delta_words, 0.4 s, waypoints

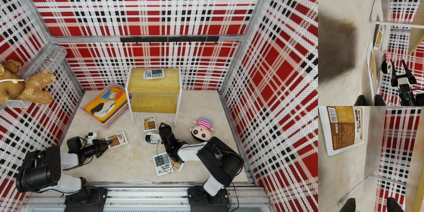R 19 777 468, -20 39 90, -9 -92 38, 36. L -297 815 383, 76 31 57, 23 -95 20, 9. Camera 881, 0 77 63, 100 1 0

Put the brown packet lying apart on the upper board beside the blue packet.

R left 59 down 32 near 15 cw 2 open 10 L right 13 up 44 away 8 ccw 8 tipright 1 close 9
